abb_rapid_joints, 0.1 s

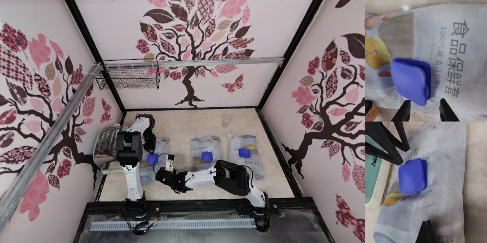R joints 77 126 78 6 31 70, 206 208 57, 65 50 -57, 12 -81 -57, 0. L joints -3 121 92 -79 3 -98, 323 277 68, -30 -3 -95, 95 9 -30, 36. Camera -139 61 914, 64 1 -77, -2 -100 -3
T_ROB_R: MoveAbsJ [77.3,126.5,78.0,6.4,31.4,69.7], vmax, fine, tool0;
T_ROB_R: g_MoveTo 0.0;
T_ROB_L: MoveAbsJ [-2.9,120.6,91.8,-78.9,3.1,-98.3], vmax, fine, tool0;
T_ROB_L: g_MoveTo 36.0;

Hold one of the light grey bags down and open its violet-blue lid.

T_ROB_R: MoveAbsJ [77.1,126.7,78.9,4.3,30.7,69.5], vmax, fine, tool0;
T_ROB_L: MoveAbsJ [-2.4,123.8,92.2,-78.4,3.7,-98.2], vmax, fine, tool0;
T_ROB_L: g_MoveTo 35.8;
